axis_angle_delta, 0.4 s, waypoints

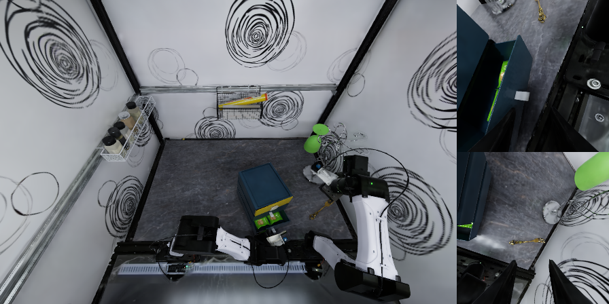R 200 -359 268, 46 -12 -88, 52 -77 38, 50. L 50 -135 45, 51 -54 -67, -85 -44 -29, 55. Camera -129 73 893, 65 -1 -76, -1 -100 0

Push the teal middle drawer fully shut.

right position: 0.0 0.0 0.0; rotation: 0.58 0.36 -0.73 0.5; gripper: 5.0
left position: 1.2 -0.1 1.1; rotation: -0.40 0.00 0.92 3.4; gripper: 6.0
